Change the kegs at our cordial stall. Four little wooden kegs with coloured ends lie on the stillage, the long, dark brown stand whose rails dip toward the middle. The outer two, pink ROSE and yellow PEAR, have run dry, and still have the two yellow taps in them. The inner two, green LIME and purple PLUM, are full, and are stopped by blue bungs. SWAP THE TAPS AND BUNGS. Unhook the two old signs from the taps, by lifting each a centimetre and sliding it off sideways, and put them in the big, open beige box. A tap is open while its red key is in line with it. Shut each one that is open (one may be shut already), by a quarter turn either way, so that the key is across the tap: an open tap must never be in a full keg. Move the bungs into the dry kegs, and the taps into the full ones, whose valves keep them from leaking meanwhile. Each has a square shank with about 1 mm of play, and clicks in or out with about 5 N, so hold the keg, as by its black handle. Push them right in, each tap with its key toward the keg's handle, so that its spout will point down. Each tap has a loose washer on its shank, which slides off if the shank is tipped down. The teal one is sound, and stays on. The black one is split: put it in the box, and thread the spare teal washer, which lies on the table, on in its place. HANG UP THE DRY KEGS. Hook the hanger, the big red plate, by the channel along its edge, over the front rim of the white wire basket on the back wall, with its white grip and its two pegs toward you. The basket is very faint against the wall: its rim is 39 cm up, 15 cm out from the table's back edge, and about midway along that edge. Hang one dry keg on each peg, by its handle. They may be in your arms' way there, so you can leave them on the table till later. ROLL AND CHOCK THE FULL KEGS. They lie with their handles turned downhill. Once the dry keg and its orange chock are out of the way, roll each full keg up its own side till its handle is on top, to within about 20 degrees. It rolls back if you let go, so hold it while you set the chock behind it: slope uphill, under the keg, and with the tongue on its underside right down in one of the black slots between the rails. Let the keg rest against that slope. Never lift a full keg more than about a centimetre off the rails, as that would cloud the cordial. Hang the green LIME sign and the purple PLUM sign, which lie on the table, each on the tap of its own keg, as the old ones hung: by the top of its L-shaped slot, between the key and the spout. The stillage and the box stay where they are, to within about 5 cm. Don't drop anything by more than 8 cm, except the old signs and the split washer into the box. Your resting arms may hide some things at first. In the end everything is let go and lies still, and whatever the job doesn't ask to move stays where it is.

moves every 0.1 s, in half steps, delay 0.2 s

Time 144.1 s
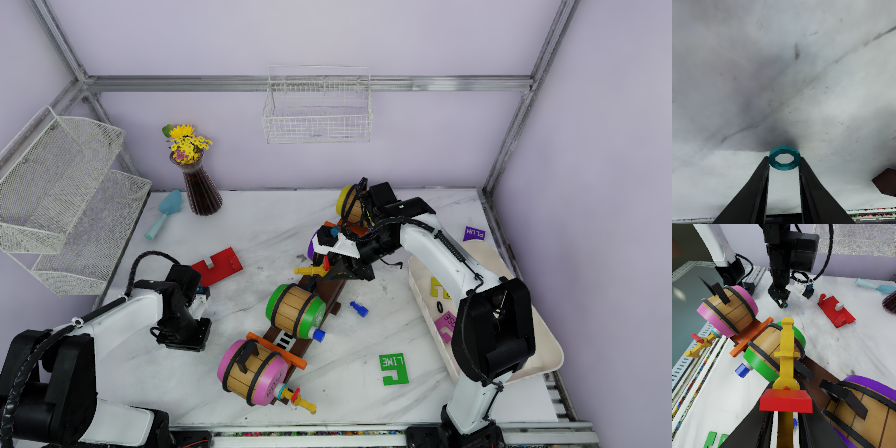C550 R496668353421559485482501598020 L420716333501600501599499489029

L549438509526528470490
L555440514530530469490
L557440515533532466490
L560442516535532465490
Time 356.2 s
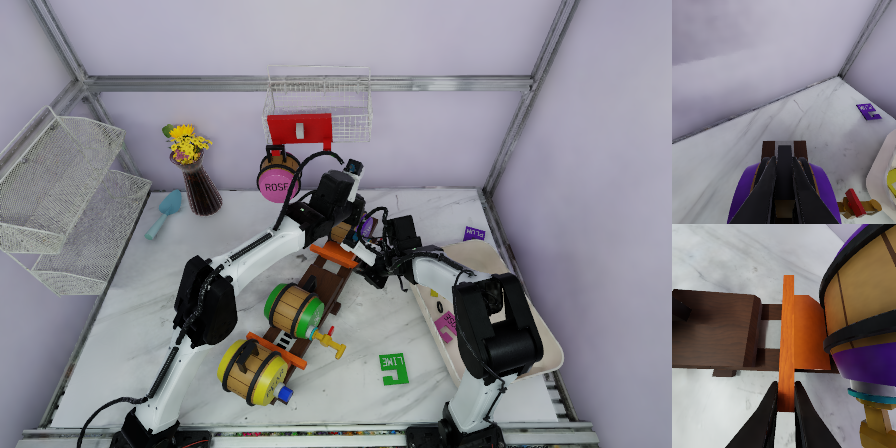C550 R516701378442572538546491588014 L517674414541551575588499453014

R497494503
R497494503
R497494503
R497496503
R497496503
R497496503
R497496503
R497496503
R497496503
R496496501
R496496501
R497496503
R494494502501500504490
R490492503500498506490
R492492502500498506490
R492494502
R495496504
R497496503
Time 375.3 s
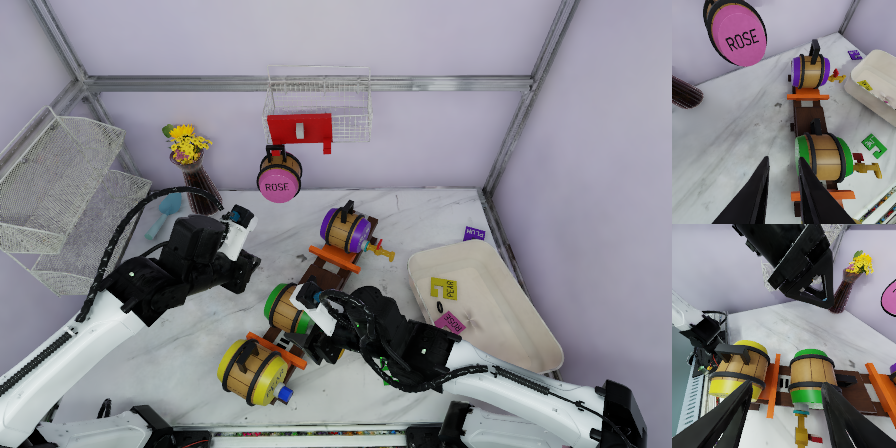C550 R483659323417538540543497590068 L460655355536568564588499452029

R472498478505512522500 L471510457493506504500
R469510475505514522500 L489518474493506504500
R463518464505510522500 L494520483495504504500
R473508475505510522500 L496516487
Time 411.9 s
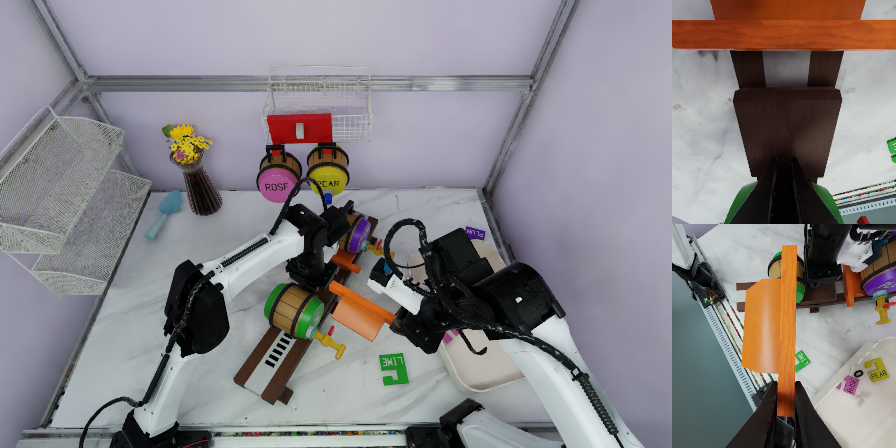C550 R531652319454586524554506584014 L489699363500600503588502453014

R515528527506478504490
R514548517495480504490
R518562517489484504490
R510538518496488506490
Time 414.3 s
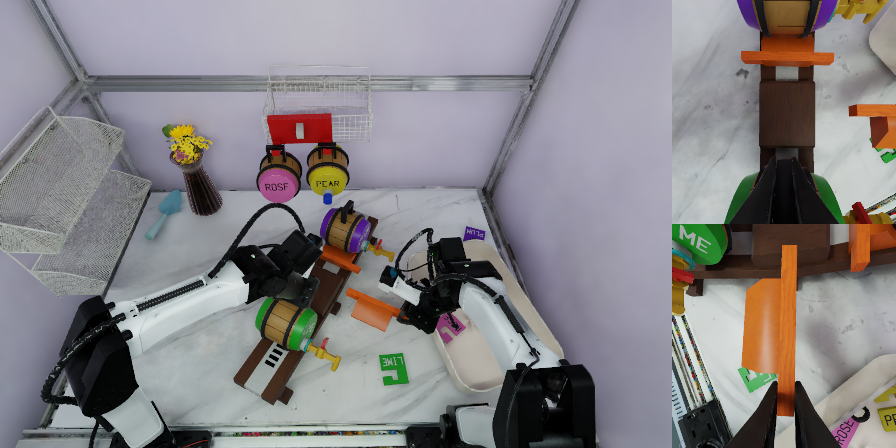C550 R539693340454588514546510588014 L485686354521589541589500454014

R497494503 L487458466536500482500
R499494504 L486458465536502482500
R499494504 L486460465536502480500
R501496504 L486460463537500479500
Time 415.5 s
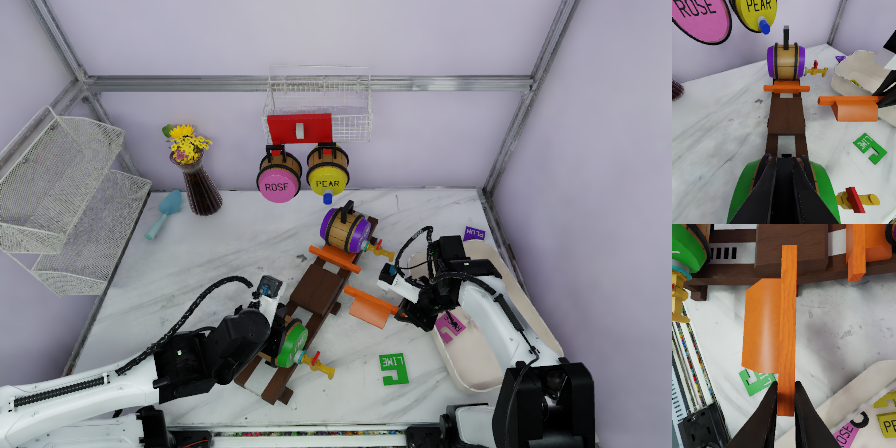C550 R538692341452586514546511588014 L475674336539550577589501455014

L483472459536500480500
L484476465532500481500
L487476473528500482500
L492478484521502487500
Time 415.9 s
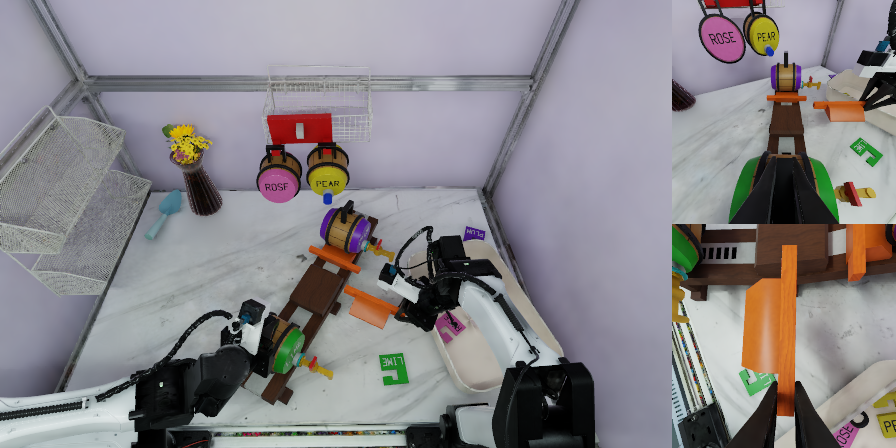C550 R538692341452586514546511588014 L472672329542534584589501455014

L493480485517502488500
L494480483515502489500
L494480481517502488500
L494480481517502488500
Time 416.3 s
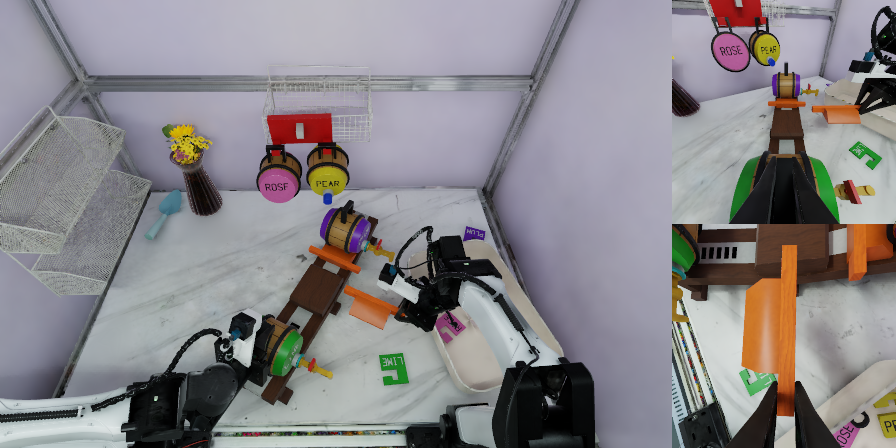C550 R538692341452587514545511588014 L470671326543525587589501455014

L494480481517502486500
L494482483515502487500
L496482487511502490500
L498482492510502491500
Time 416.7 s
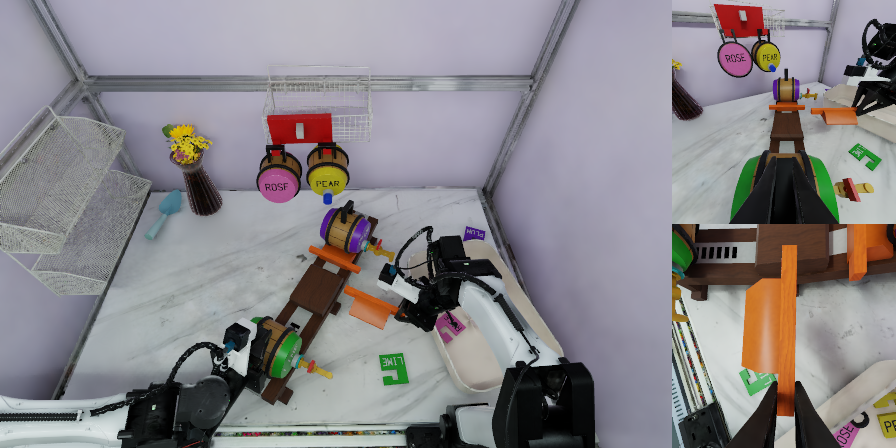C550 R538692341452587514545511588014 L469671324543519588590502456014

L500480494508504491500
L501480496507502489500
L501482496506502492500
L499482496506502492500
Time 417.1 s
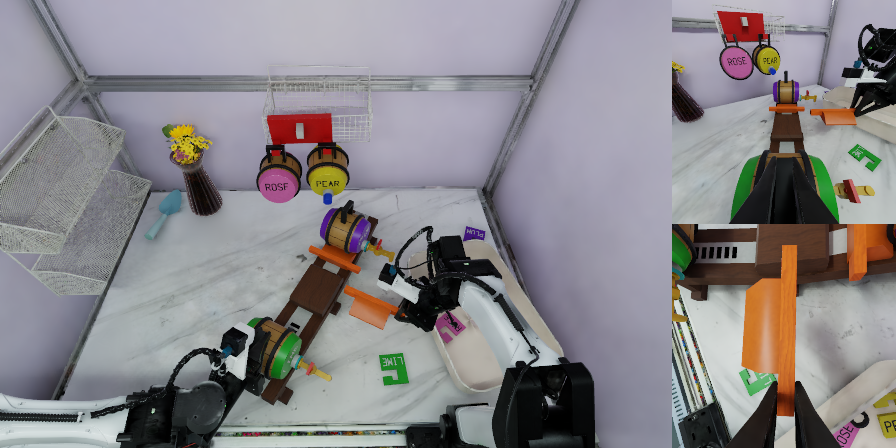C550 R538692341452587514545511588014 L469671323544517588589502455014

L499482496503502491500
L499484498503502491500
L502484499502500493500
L503484501502500493500
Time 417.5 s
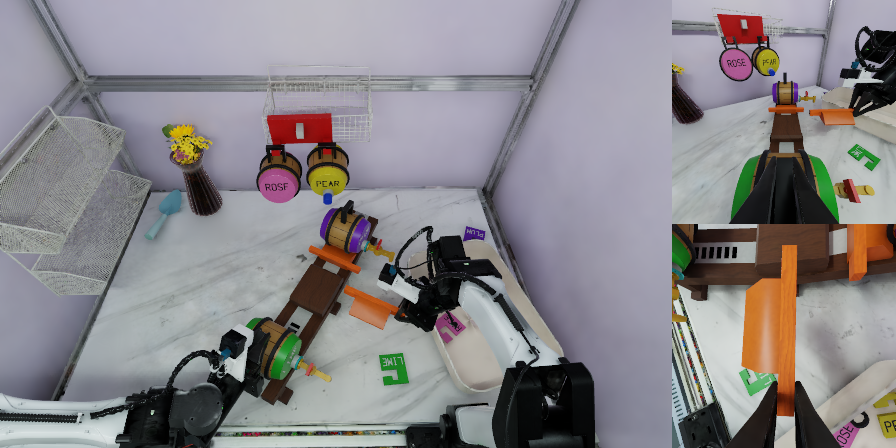C550 R538692341452587514545511588014 L469671322545515588589502454014

L503484501502500493500
L501484502501498491500
L501484502499498492500
L501486502499498492500
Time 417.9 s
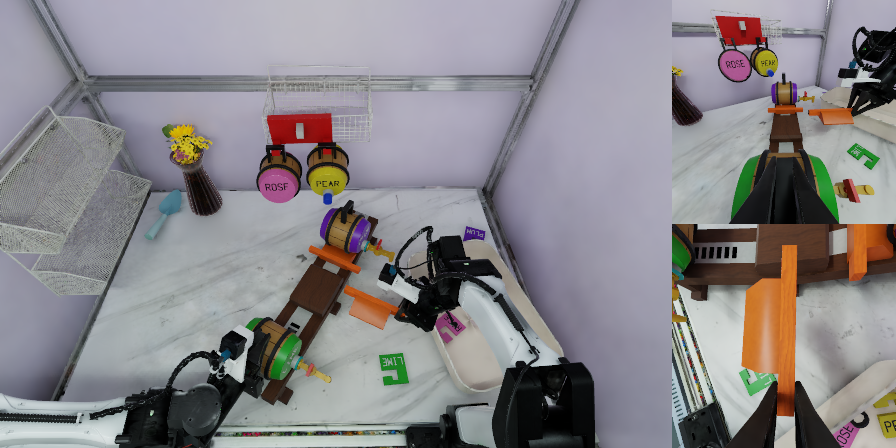C550 R538692341452587514545511588014 L469671322546515588588503454014

R470498491 L501486502499498492500
R442496483 L501486502499498492500
R442496483 L501486502499498492500
R439494486502508499490 L501486502499498492500
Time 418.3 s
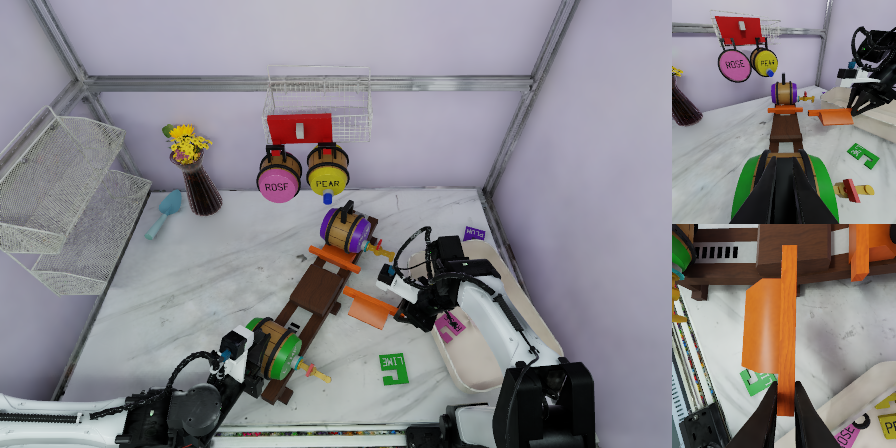C550 R534692340452587512543511590014 L469670322546515588588503453014

R437498487502512499490 L501486502499498492500
R446502488502512499490 L501486502500498494500
R441502492502512499490 L501488502
R435502502502514499490 L501488502
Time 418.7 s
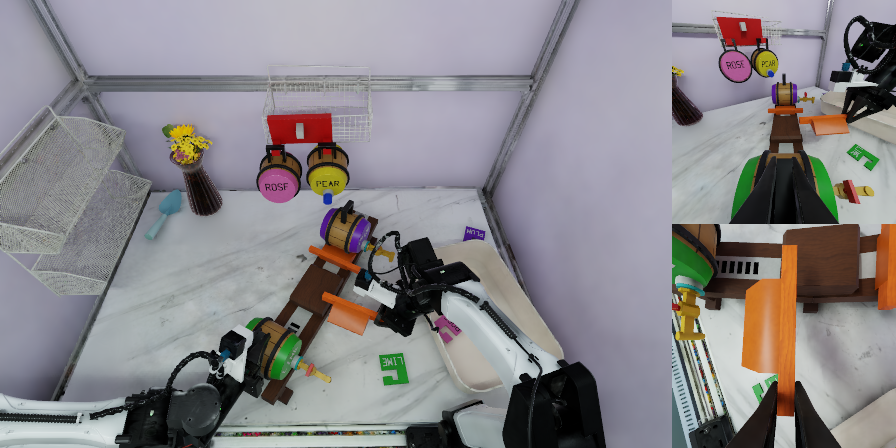C550 R524691337452587511541511591014 L469670322545514588589503454014

R446500507502512499490 L501490502
R439500518503512501490 L501490502
R435496534505512503490 L501490502
R423494546508512504490 L502490499
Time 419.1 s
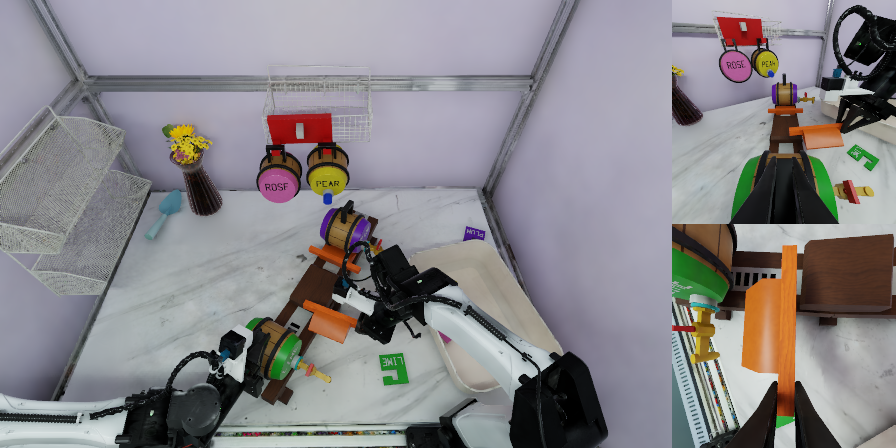C550 R515692333454588510541512591014 L469670322545514588589503454014

R415494549508510504490 L502490499
R422498544509510503490 L502490499
R430502538509510503490 L500506500
R452500526508508504490 L501518497500504506500
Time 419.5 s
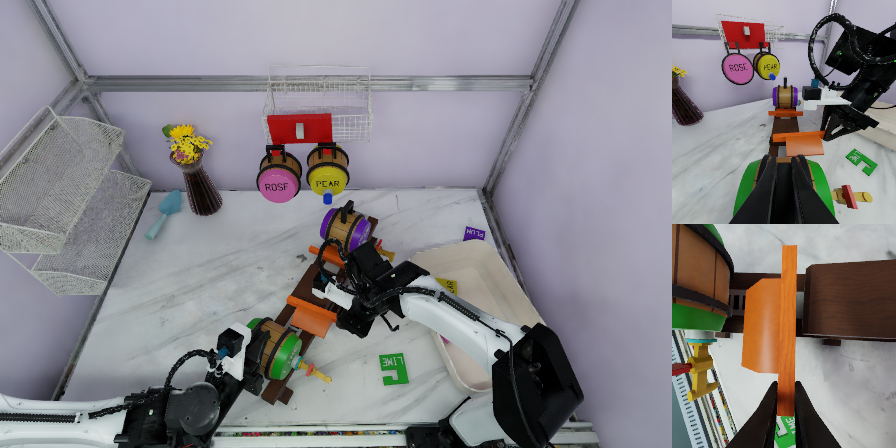C550 R504693337455589510542512590014 L469667322545512589589500455014

R464506512508508504490 L501518497500504506500
R473506502508508506490 L501518496499504504500
R479506499508506506490 L501516497499504504500
R484514495506506504490 L499516498
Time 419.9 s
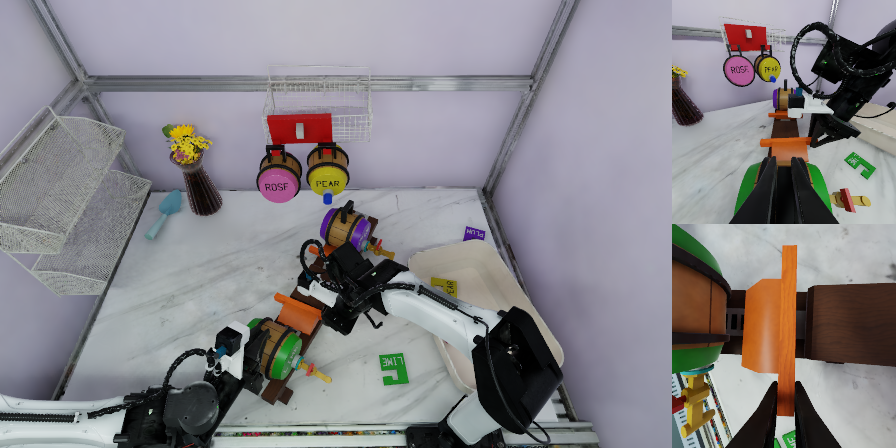C550 R496695339455588511543511590014 L469667323544512589590499455014

R489514493505508503490 L499516498500502506500
R487512494505506503490 L501516497500502506500
R490510495505506503490 L501516497500502506500
R491508499506506504490 L501516497498502507500
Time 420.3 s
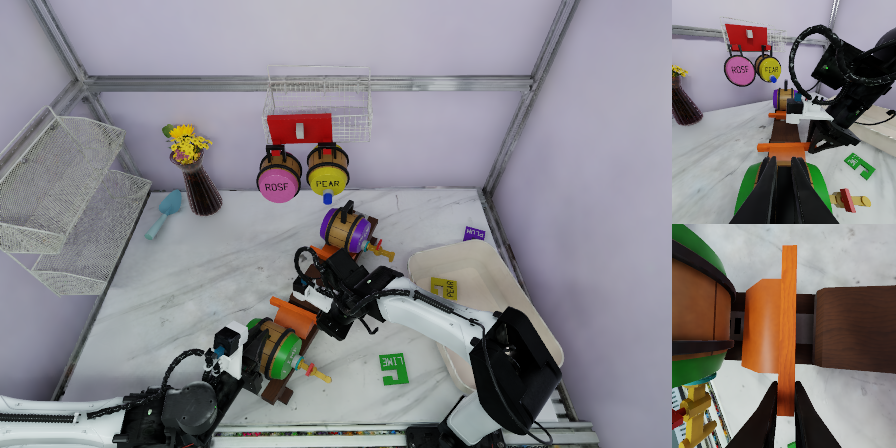C550 R495697337455589511544511589014 L468667323544511589590498455014

R491510497506506504490 L501514497498502507500
R490510495506504504490 L501514497499502509500
R491506497508504504490 L501514497498502507500
R492502502508504504490 L501514497498502507500
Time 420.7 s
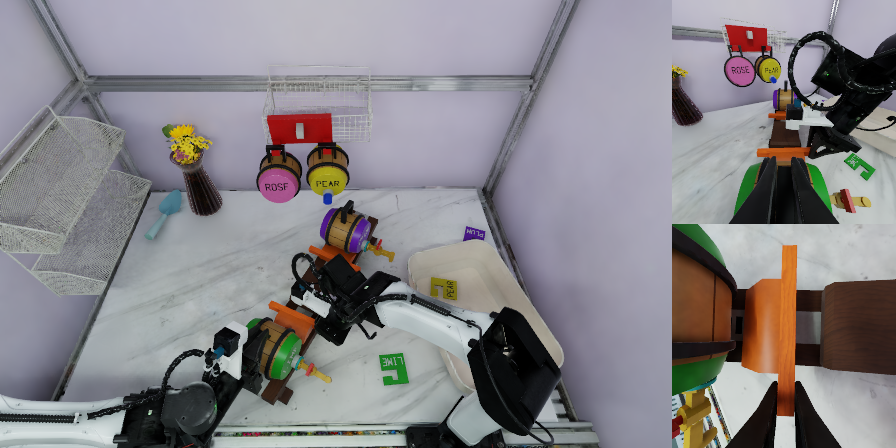C550 R494699335455589511544511589014 L468667323545511589589498455014

R494498506508506504490 L501514497498502507500
R496496506506506504490 L501514497498502507500
R496498506506504504490 L502512499498502507500
R496498506506504504490 L500510500
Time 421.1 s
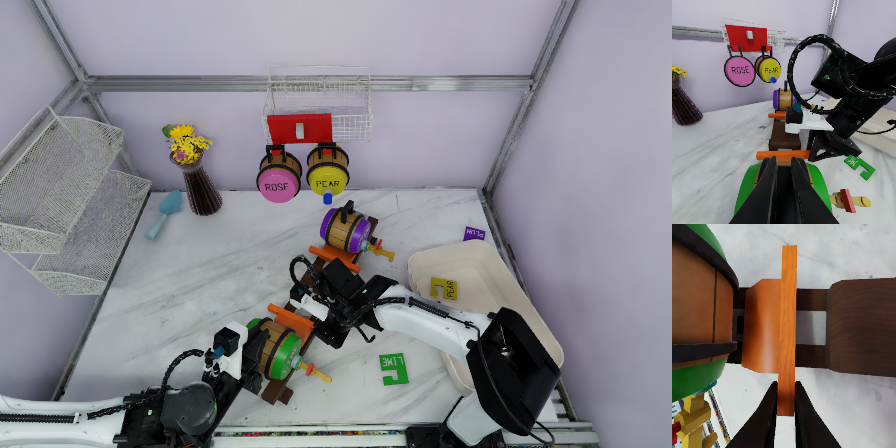C550 R493700335455589512544510589014 L468667323545511589589498455014

R497496503506502504490 L500508500
R497492503505502503490 L500508500
R497492503 L500508500
R499496503 L500508500
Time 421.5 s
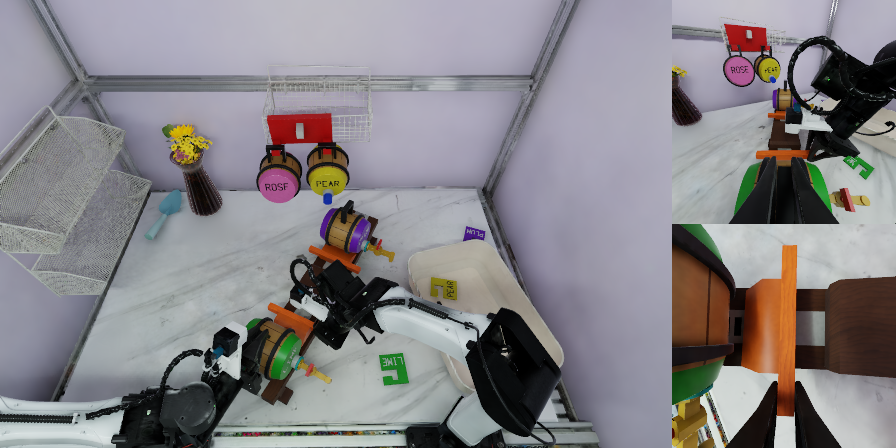C550 R493700335455588514545510589014 L468667322545511589589497455014

L500508500
L500508500
L500508500
L500508500
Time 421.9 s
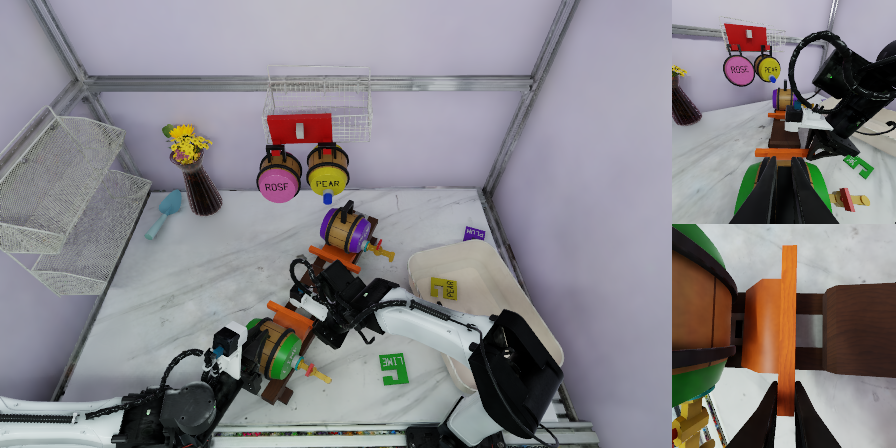C550 R493699335454588515546509589014 L468667322545511589589497455014

L500508500
L500508500
L500506500
L500506500
R499502496 L500506500
R496504495501500502490 L500506500
R495506491 L500506500
R494508489 L500504500
R492508490501500504490 L500504500
R493508492 L500504500
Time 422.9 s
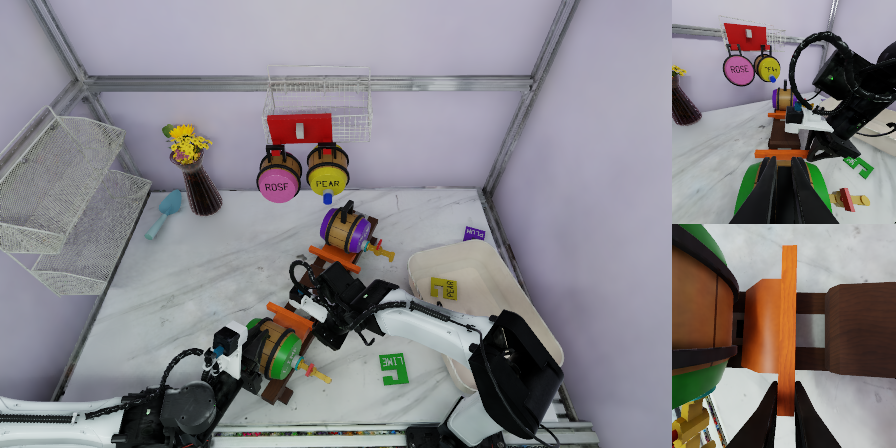C550 R492700334454587515545509589014 L468667323545511588589497455014

R494506496 L500504500
R496502499 L500504500
R496500501 L499504498
L499504498
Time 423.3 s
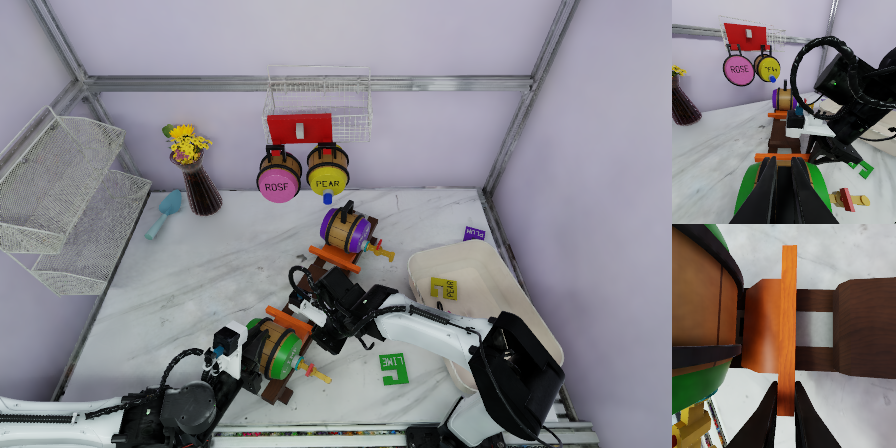C550 R492701333453587515545509589014 L468667323545511588589497455014

L500504500
L500504500
L500504500
L499504498
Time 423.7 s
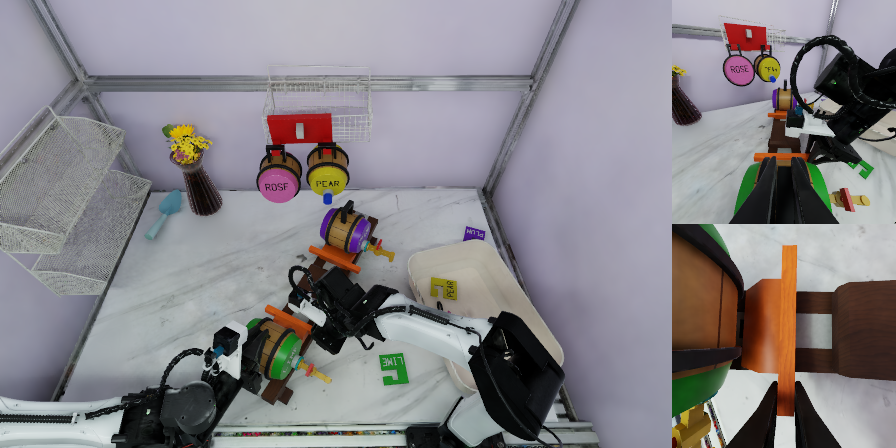C550 R492701333453587515545509589014 L468667323545511588589497455014

L500504500
L500504500
L500504500
L500504500
R500504500 L500504500
R499508498497500499490 L500504500
R501512497 L500504500
R501514497497500497490 L500504500
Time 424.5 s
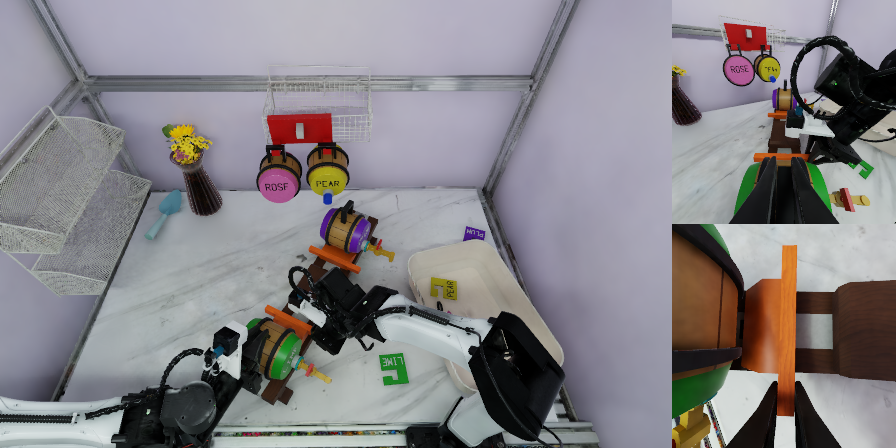C550 R491701333452587516545509589014 L468667323545511588589497455014

R501518497496500495490 L500504500
R499520498494500496490 L500504500
R500520500496500495490 L500504500
R500518500496500495490 L500504500
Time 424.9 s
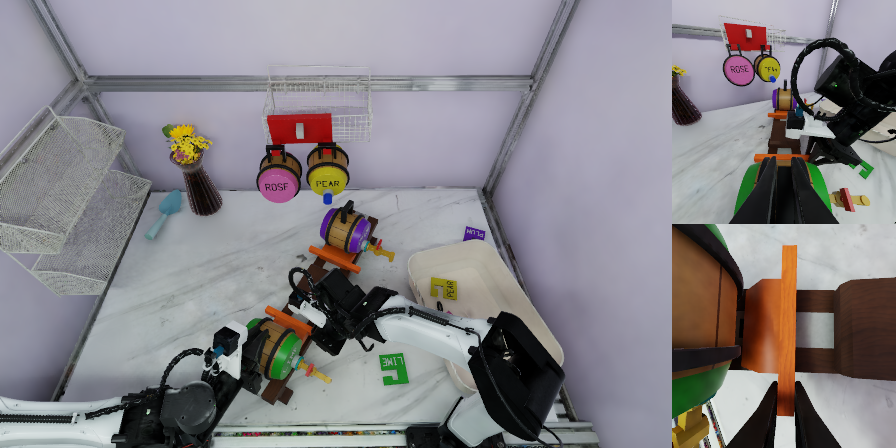C550 R492702333453587516546509589014 L468667323545511588589497455014

R502516499496500495490 L500504500
R502516499496500495490 L500504500
R502516499496500495490 L500504500
R502516499494500496490 L500504500
R500512500 L500504500
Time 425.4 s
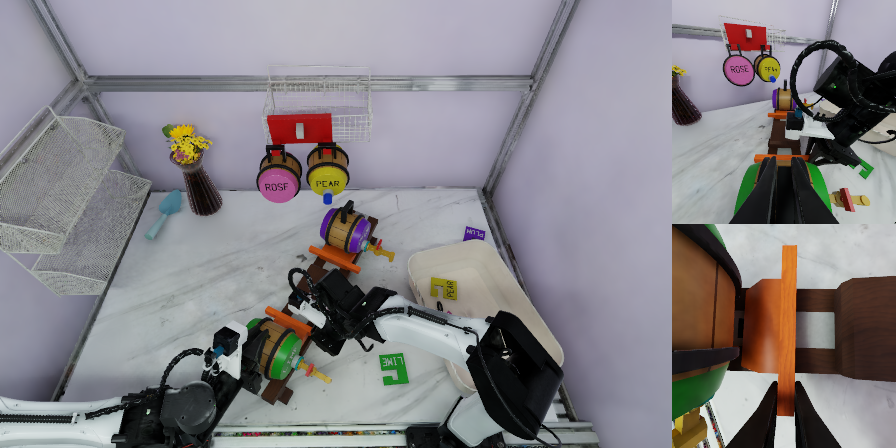C550 R492703333453587515546509588014 L468667323545511588589497455014

R501508497 L500504500
R501508497 L500504500
R501508497 L500504500
R502506499499500498521 L500504500
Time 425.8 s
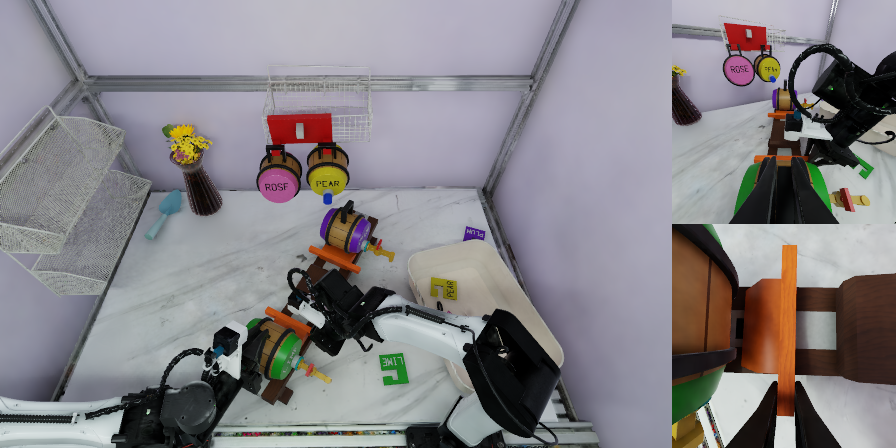C550 R491703333453587515546509588014 L468667323545511588589497455014

R500502500500500500521 L500504500
R500502500500500500517 L500504500
L500504500
R498496501 L500504500
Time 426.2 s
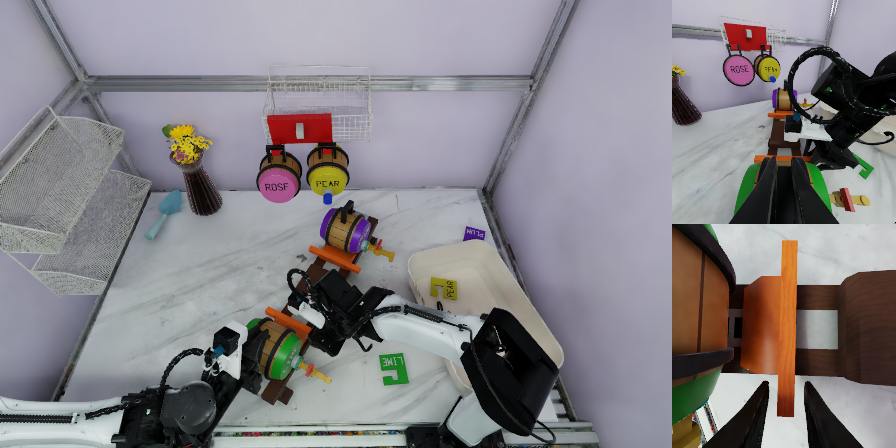C550 R491704333454588514546509588033 L468667323545511588589497455014

R498496501 L500504500
R514494491 L500504500
R529492484 L500504500
R543488477 L505502509495500504500
R549484476 L510502518489500506500
R552486472 L514502523484502508500
R555492474 L516506524484502508500
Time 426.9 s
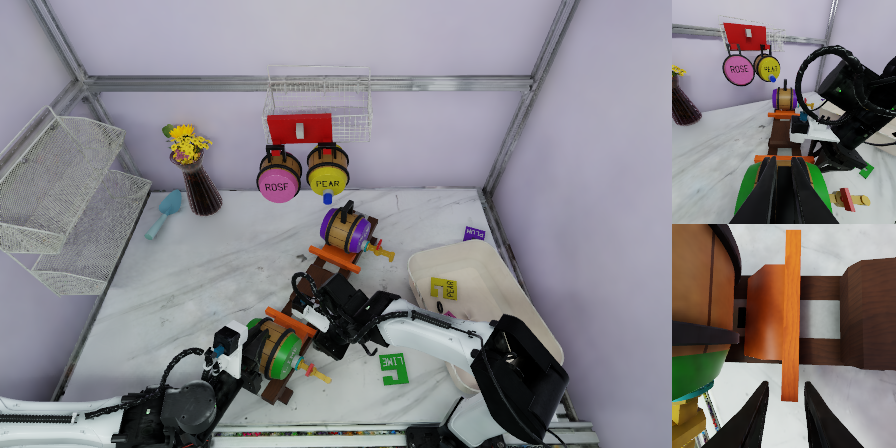C550 R495703330453587515546509588034 L469667323545514588589499455014

R541496478 L511504515487502504500
R526500483 L511504515487500504500
R515502489 L513504519485500505500
R513504489 L509502516489500504500
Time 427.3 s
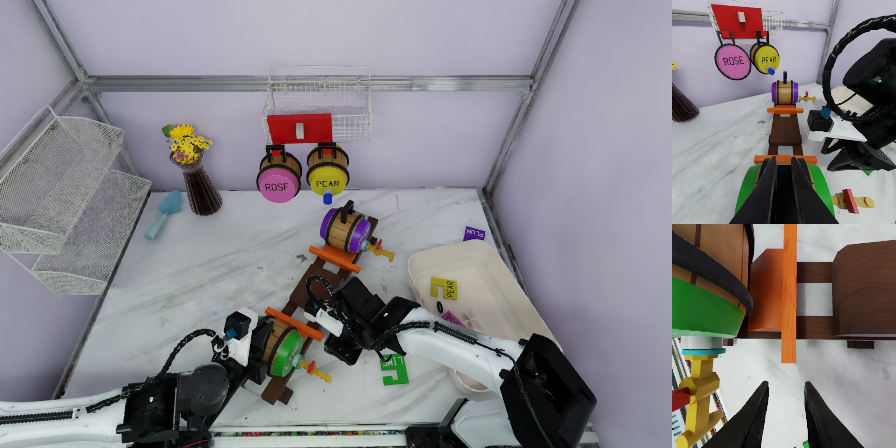C550 R500701328453587517547508588034 L470667327545522587589499454014

R512502492 L511504513488502502500
R510502492 L508502512490500501500
R508500493 L511502515488500502500
R504500494 L511504515489500504500
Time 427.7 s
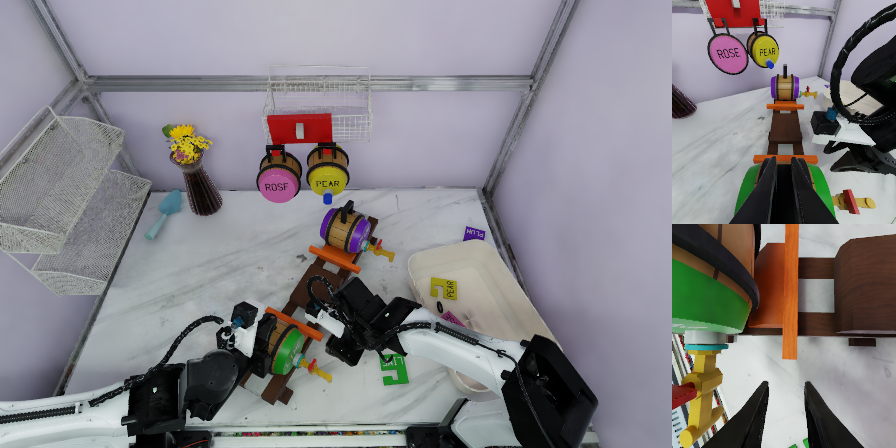C550 R501702327454587516546509588034 L472668329544528585589499454014

R503500497 L511502515489500504500
L509502516489500504500
L508500512492500501500
L506500506
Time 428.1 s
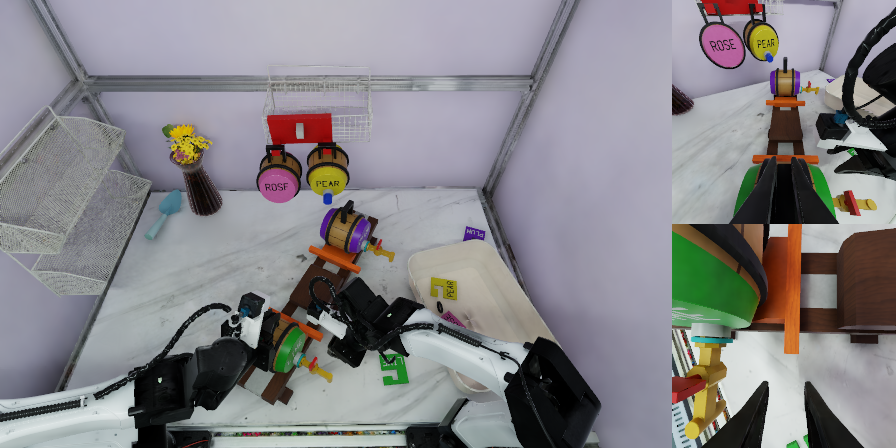C550 R502702327453587514545509589034 L473669332543536583589500454014

L505498503
L503498503
L503496503
L503496503
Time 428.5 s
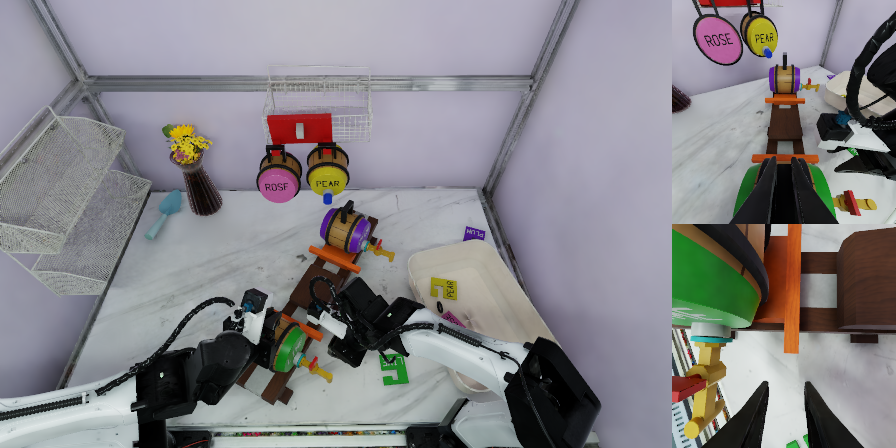C550 R502702327453587514545510589034 L473669333543538582589499454014

L503496503
L503496503
L503496503
L501498502500500500516
L500500500500500500516
L499488503503498497509
L496474508508494491500
L495466510511492488500
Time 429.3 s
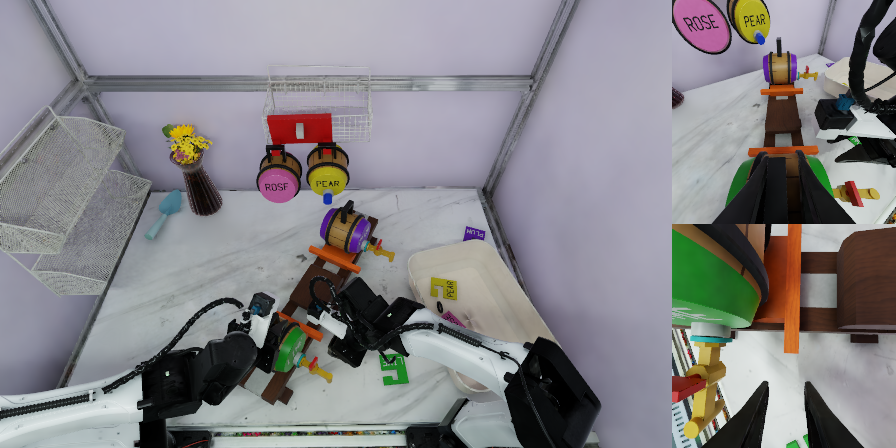C550 R502702327453587514545510589034 L475674331543544578587502451029

L495466510511492488500
L495466510511492488500
L495466510511492488500
L495468510509492489500
L495472510510492491500
L499480509508494493500
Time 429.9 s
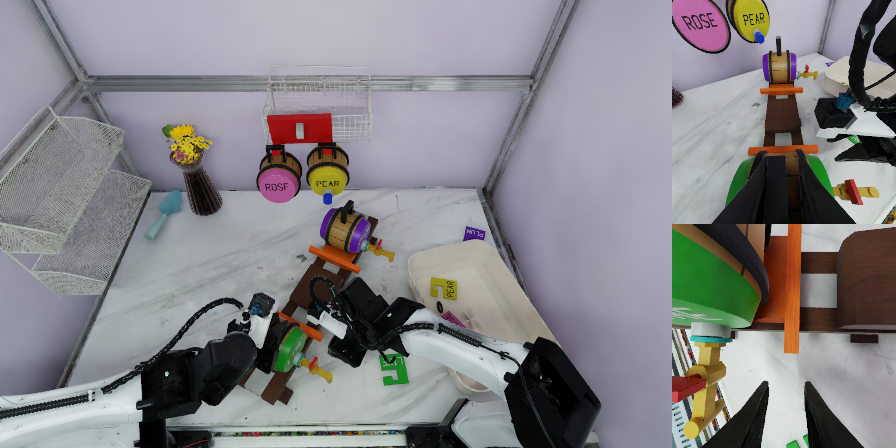C550 R502702327453587514545510589034 L474674331544544579587502451029

L500486506504496494500
L501492502
hold
hold
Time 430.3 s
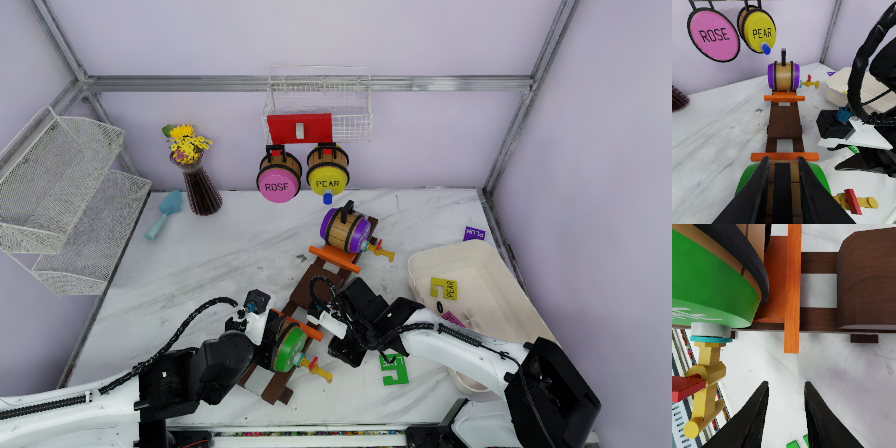C550 R502702327453587514545510589034 L474671332543539581589500453029

hold
R500476519500506500540 L493494485
R502452537499512498540 L484488471
R502430556501516497524 L477482461
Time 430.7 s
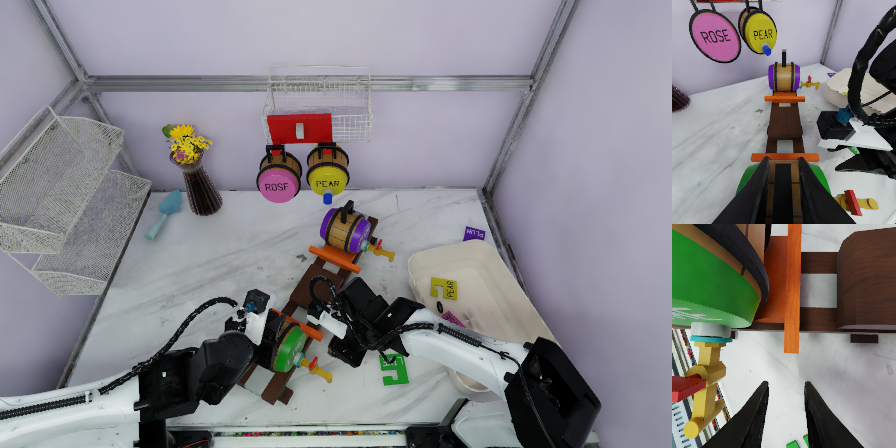C550 R502702327454587514545510589043 L474670332543539582589500454029

R498440547499514498505 L475490470
R510442556496518493500 L459470484494496508500
R519436565492524490500 L444442495491496511500
R524428579492528490500 L435430507490498509500
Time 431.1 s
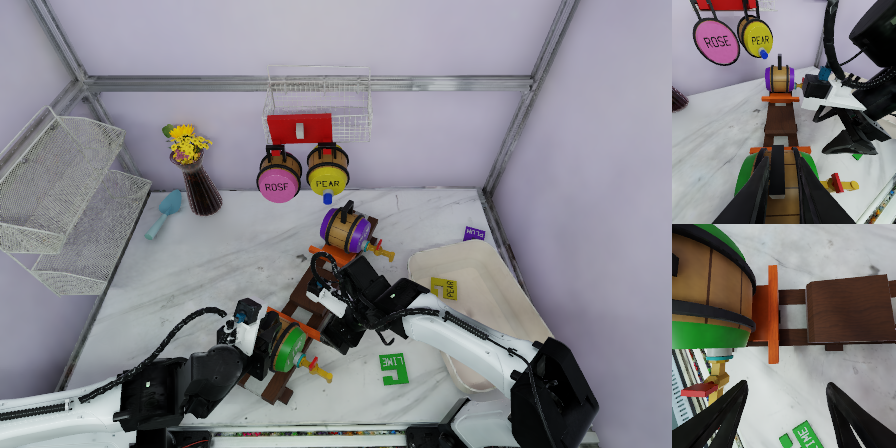C550 R501691335452586520551508586077 L472667327546538581587498451029

R524432574495528491500 L435444515487500513500
R528450560491526490500 L440478517483504520500
R524476536490518489500 L464498506484510522500
R526478540490518489500 L471506501485514520500
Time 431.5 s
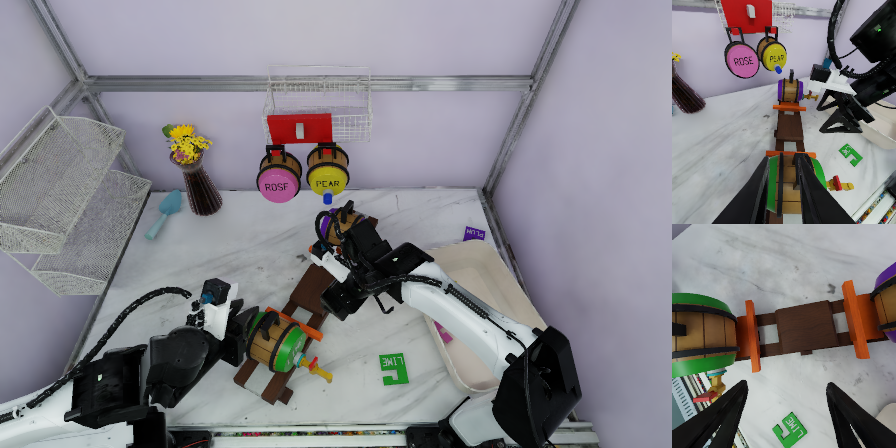C550 R503678348456586526562508578077 L462653329543537583590494456029

R528474548491520490500 L471504501486514515500
R530462566493524492500 L465494507485514513500
R524472549496520493500 L479492501490514509500
R528478546493520492500 L484494497490516508500
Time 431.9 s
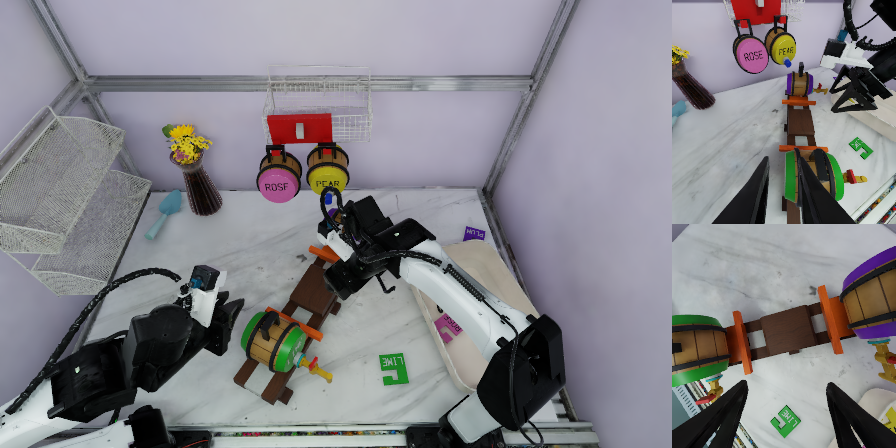C550 R506672356460587528569508572077 L455652332540544580590498457029

R533482548491520492500 L484500497488516508500
R541474567493524492500 L472494505488512508500
R546476571493526492500 L472488505489514506500
R550480568493526492500 L476492504489516506500
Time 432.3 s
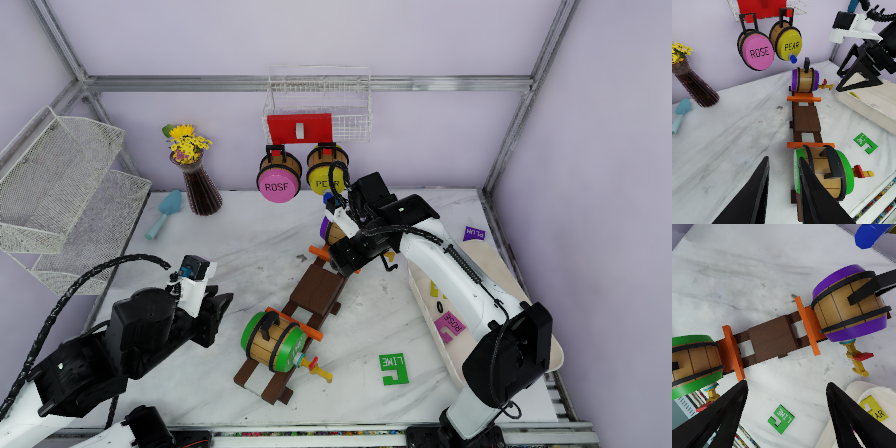C550 R510666365464588531576508565077 L450651334539548578590499456029

R551486565491526492500 L480496502487518506500
R555494564491528492500 L482494502487518506500
R559500565491528492500 L482490504487518506500
R560502562491528492500 L482486504487518506500
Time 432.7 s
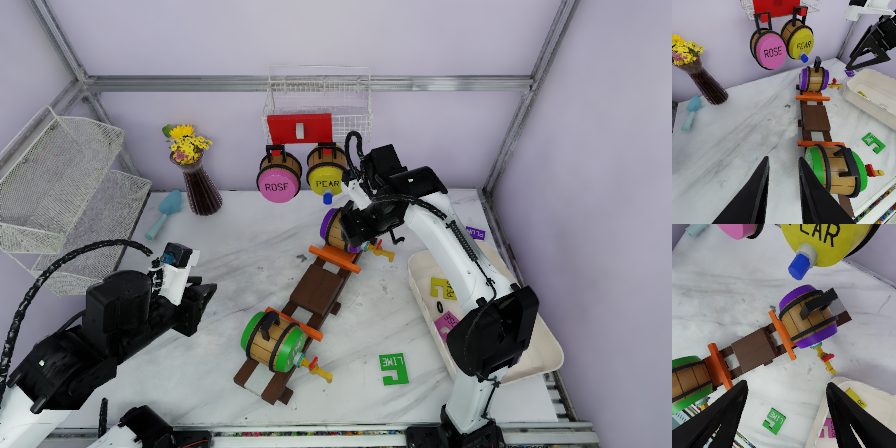C550 R518659379470588536585507553077 L442649338537552577590500457029

R565508563491528492500 L495492497489518504500
R568514560491528492500 L508498491490518503500
R569520557489528493500 L515504487494516500500
R551520540490522495500 L511500488496512499500
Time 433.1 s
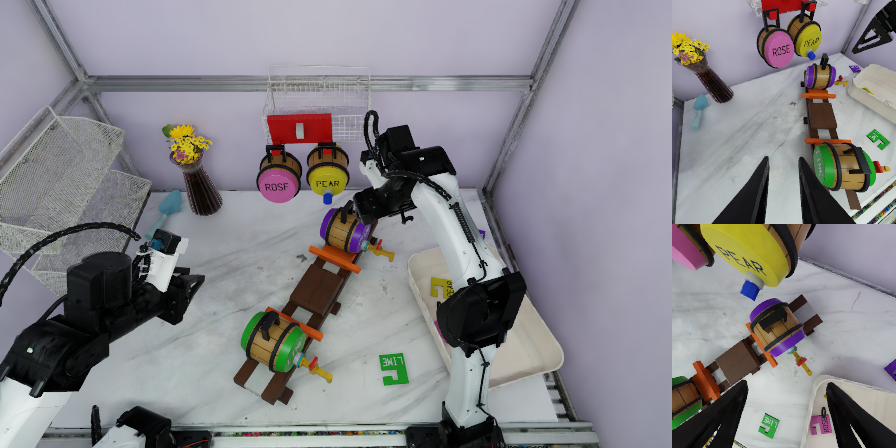C550 R526658389476589539591506542077 L438647340536555575590500456029

R552526538492520494500 L508498491496510499500
R558530536492522494500 L508496491496508499500
R570532547492524494500 L506496494497506499500
R558530542494520496500 L504498499
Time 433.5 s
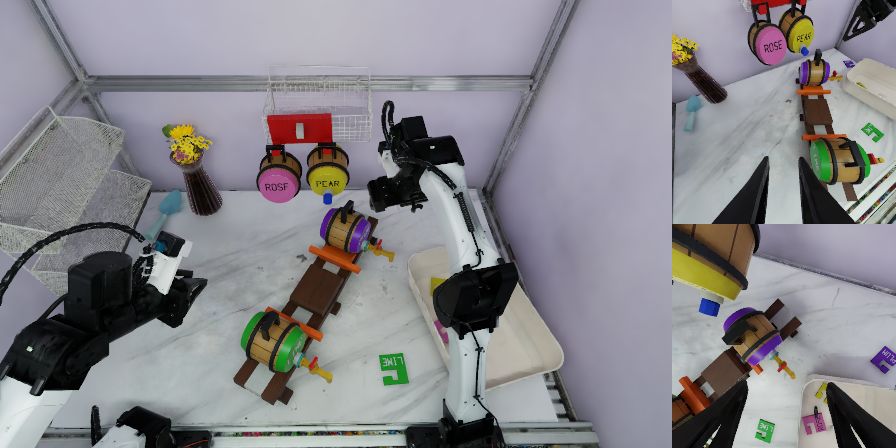C550 R535659397481590540595506532077 L439648339540557572588500452029

R560538535492520494500
R560544529492522494500
R569546538494524496500
R559542533494520496500
